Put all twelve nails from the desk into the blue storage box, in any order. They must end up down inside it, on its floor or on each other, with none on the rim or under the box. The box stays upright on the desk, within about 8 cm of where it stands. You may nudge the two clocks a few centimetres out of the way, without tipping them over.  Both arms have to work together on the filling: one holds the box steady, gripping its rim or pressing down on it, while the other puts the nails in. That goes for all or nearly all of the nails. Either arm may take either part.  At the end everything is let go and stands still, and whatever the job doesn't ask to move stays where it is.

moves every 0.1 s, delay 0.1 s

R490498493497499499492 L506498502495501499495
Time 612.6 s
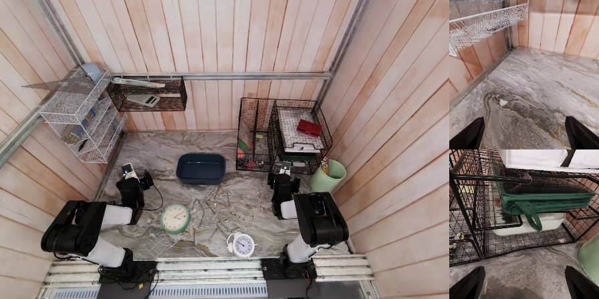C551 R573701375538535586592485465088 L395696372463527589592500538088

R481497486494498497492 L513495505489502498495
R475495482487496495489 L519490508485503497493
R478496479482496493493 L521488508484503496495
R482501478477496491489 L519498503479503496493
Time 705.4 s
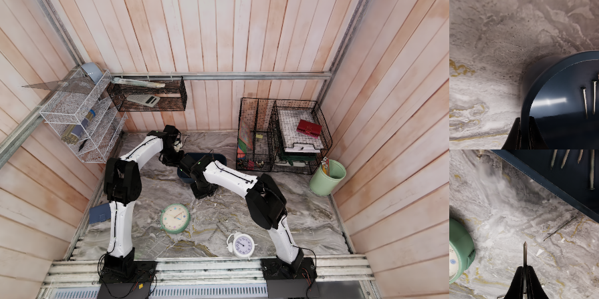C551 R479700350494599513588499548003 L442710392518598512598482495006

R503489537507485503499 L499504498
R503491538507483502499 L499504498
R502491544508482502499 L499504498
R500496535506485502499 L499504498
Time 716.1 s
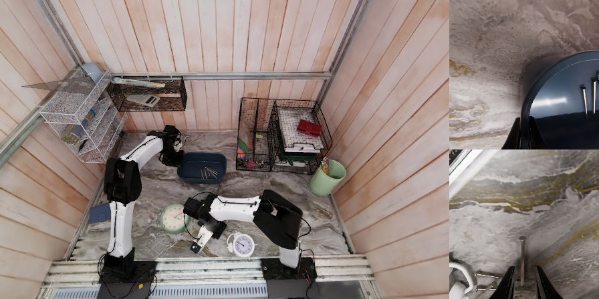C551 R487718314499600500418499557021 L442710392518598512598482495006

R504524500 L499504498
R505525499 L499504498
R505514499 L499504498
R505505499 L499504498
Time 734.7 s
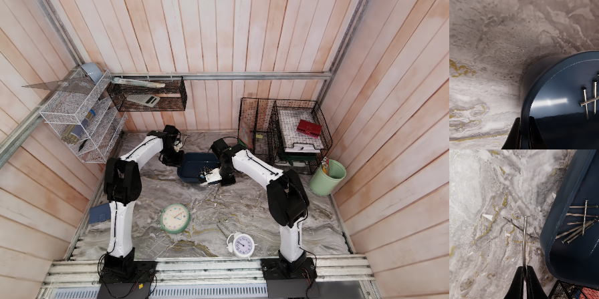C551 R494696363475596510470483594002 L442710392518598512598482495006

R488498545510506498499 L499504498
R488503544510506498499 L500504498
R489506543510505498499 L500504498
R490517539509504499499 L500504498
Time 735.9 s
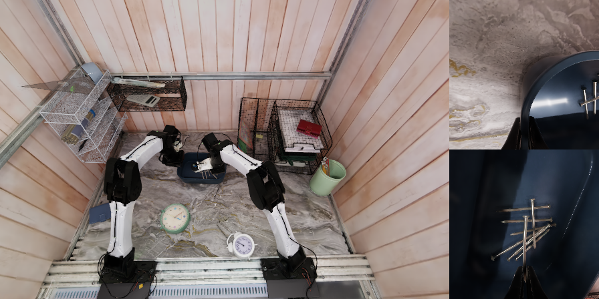C551 R485707387480594526476469592002 L442710392518598512598482495006

R499518507 L500504498
R499517506 L499504498
R499516506 L499503498
R499517506 L500504498
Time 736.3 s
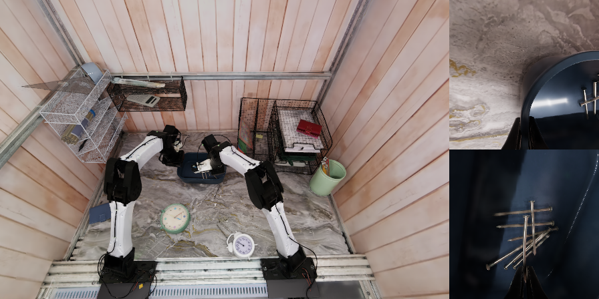C551 R485710388480594527476469592002 L442710392518598512598482495006

R499514505 L500504498
R500512505 L500504498
R500509504 L500504498
R500508504 L500504498
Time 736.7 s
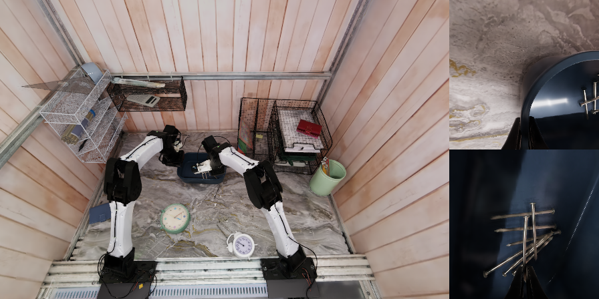C551 R484712389480594527476469592002 L442710392518598512598482495005

R501507504 L500503498
R501507503 L500504498
R501507503 L500504498
R501505502 L500504498
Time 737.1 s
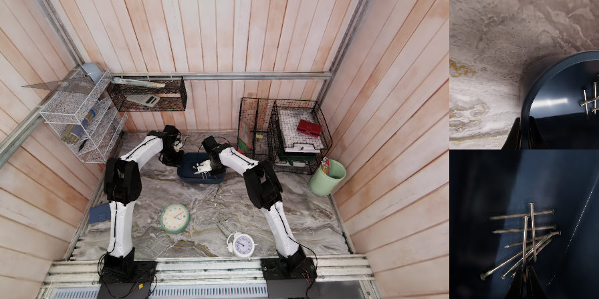C551 R484713389480594528477468592002 L442710392518598512598482495005

R500502502 L500504498
L500504498
L499504498
L500504498
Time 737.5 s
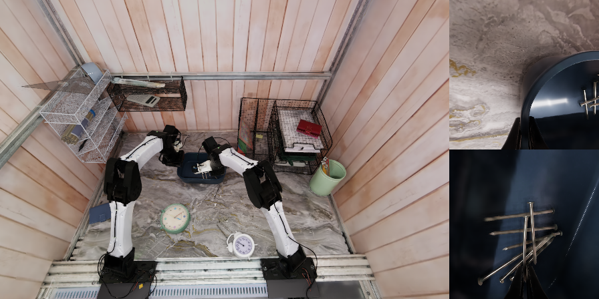C551 R485714390480594528477467592002 L442710392518598512598482495005

L500504498
R500498499500500500519 L500504498
R500497499500500500519 L499504498
R502477496500500500515 L500504498
R504458493 L500504498
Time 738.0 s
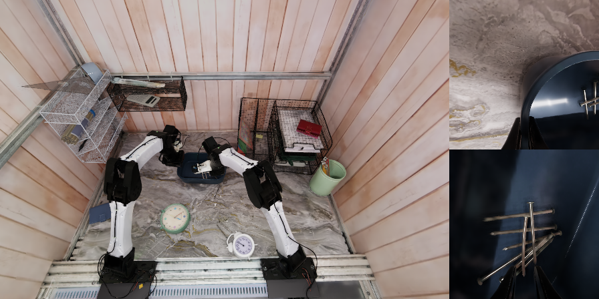C551 R485714390480594528477467592020 L442710392518598512598482495005

R508439484498503501500 L500504498
R509421478498507502500 L500503498
R507429481499507503500 L499504498
R508442474498510503500 L500504498
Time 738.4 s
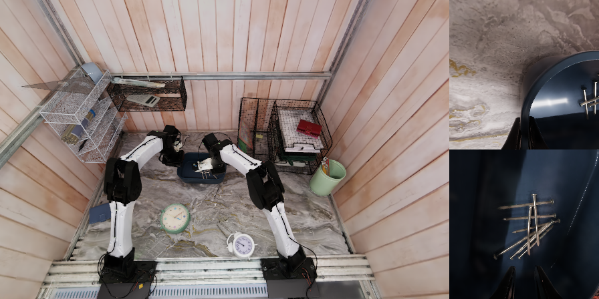C551 R487705386482595525481472594021 L442710392518598512598482495005

R510461464494513501500 L500504498
R511472456492514500500 L500504498
R510479450491515500500 L500504498
R510483449492516501500 L500504498
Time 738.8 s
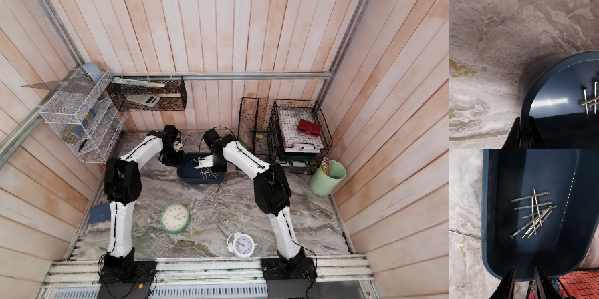C551 R490696379484596523493476597021 L442710392518598512598482495005

R510485452494517501500 L500504498
R509487453494518501500 L500504498
R508487454495518501500 L500504498
R508488456495518501500 L499503498
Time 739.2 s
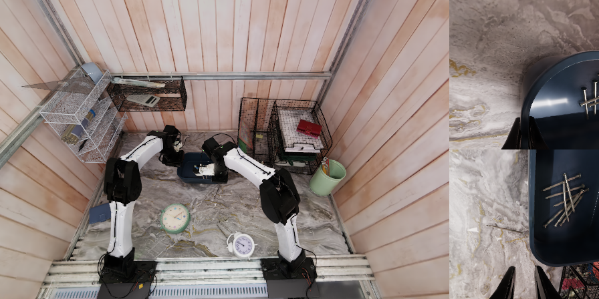C551 R493696364489598516509485598021 L442710392518598512598482495005

R509489455495518501500 L500503498
R509490454495519500500 L500504498
R509491455496518500500 L500504498
R509491455496519500500 L500503498
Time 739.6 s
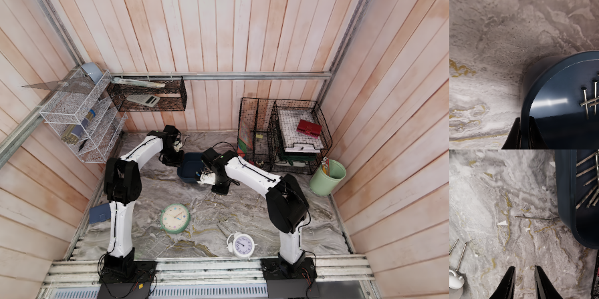C551 R496697350493599511526491596021 L442710392518598512598482495005

R510492454496519499500 L500503498
R511492457496519499500 L500504498
R511496456495519499500 L500504498
R511499455495520499500 L500504498
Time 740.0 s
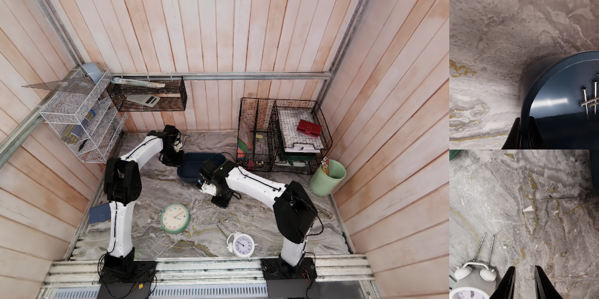C551 R499698337497600506542496591021 L442710392518598512598482495005

R511501457495519498500 L500503498
R508509462497516499500 L500504498
R506515469498513500500 L500504498
R505519474499510501500 L500504498
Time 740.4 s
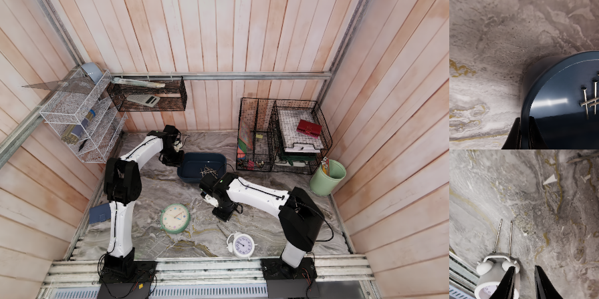C551 R503703324502600501556498583021 L442710392518598512598482495005

R500514482500507503500 L500504498
R495510490501504505500 L500504498
R492506495502502506500 L500504498
R492505497502501505500 L500504498
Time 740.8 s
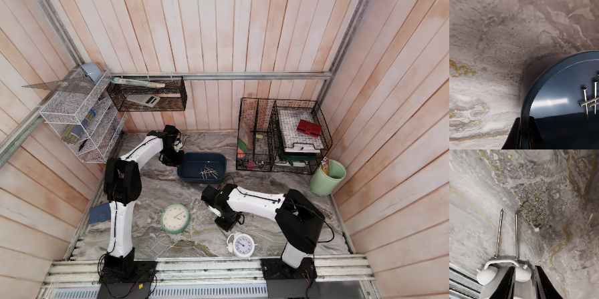C551 R505711319505600499562497578021 L442710392518598512598482495005

R493504497501500505500 L500504498
R494504497501499504500 L500503498
R495505497500499503500 L500503498
R496505496 L500504498
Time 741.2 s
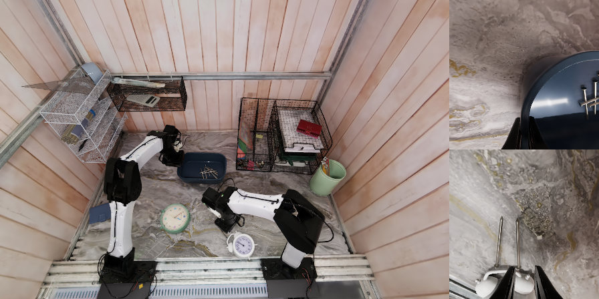C551 R505714319502600501563498577021 L442710392518598512598482495005

R496506496 L500503498
R498506495 L500504498
R498503495 L500504498
R497500496 L500504498
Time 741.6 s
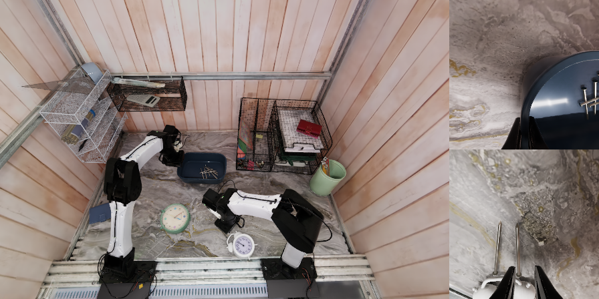C551 R504716319502600501564498577021 L442710392518598512598482495005

R497499496 L500504498
R498499495 L500503498
R498498495 L500503498
R499498495 L500504498
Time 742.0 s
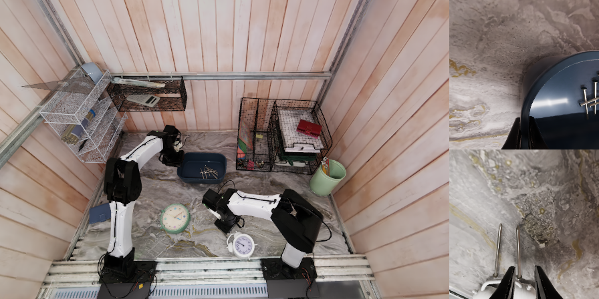C551 R504717319501600501563498577021 L442710392518598512598482495005

R499498497 L500503498
R500498498 L500504498
R501498499 L500503498
R501498499 L500504498
